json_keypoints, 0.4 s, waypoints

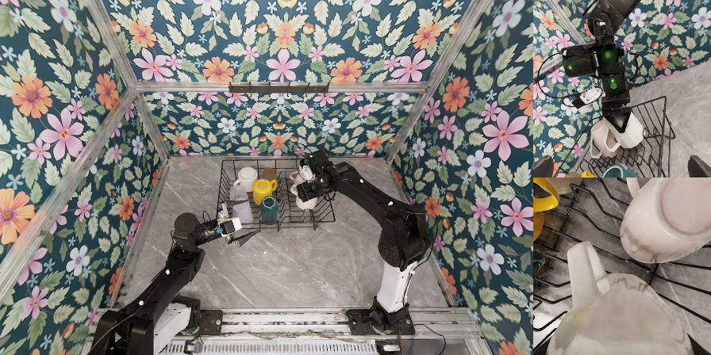R 422 -106 142, 38 17 -91, 40 -92 0, 79. L 242 111 266, 35 -94 4, -78 -32 -54, 95. Camera -122 65 899, 63 -1 -77, 0 -100 0
{"right": {"points": [375.7, -125.8, 251.2, 401.9, -60.9, 142.1, 441.4, -151.2, 142.3]}, "left": {"points": [199.3, 223.4, 260.6, 196.9, 93.0, 234.4, 286.2, 129.3, 296.9]}}

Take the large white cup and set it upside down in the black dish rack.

{"right": {"points": [376.6, -126.1, 250.8, 412.6, -79.9, 142.3, 435.3, -132.0, 142.5]}, "left": {"points": [199.3, 223.3, 260.8, 196.6, 92.8, 234.5, 286.3, 129.3, 297.3]}}
